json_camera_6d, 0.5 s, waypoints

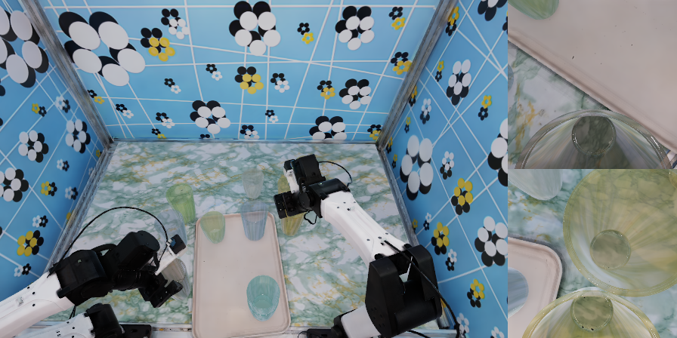R 119 100 871, -15 18 97, 95 -25 20, 92. L -219 272 750, 38 31 87, 64 59 -49, 90. Camera 889, -1 -64 -77
{"right": {"position": [0.119, 0.100, 0.871], "rotation": [-0.278, -0.951, 0.133, 0.948, -0.249, 0.197], "gripper": 0.092}, "left": {"position": [-0.219, 0.272, 0.750], "rotation": [0.668, -0.744, -0.023, 0.641, 0.590, -0.492], "gripper": 0.090}}

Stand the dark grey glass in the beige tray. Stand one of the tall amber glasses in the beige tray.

{"right": {"position": [0.120, 0.110, 0.875], "rotation": [-0.288, -0.944, 0.158, 0.945, -0.255, 0.203], "gripper": 0.082}, "left": {"position": [-0.217, 0.272, 0.753], "rotation": [0.664, -0.747, -0.032, 0.639, 0.589, -0.496], "gripper": 0.080}}
